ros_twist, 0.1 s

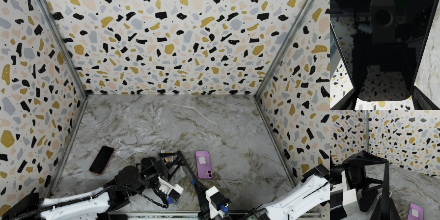R 59 -55 286, 88 47 -1, 47 -88 8, 9. L 159 5 265, 48 -87 8, 4 -7 -100, 74. Camera -138 62 889, 65 -1 -76, 0 -100 1

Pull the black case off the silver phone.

right_twist: {linear: {x: -0.004, y: 0.001, z: -0.006}, angular: {x: 0.00, y: 0.00, z: 0.00}}
right_gripper: {position: 0.000}
left_twist: {linear: {x: -0.004, y: 0.003, z: -0.001}, angular: {x: 0.00, y: 0.00, z: 0.00}}
left_gripper: {position: 0.055}
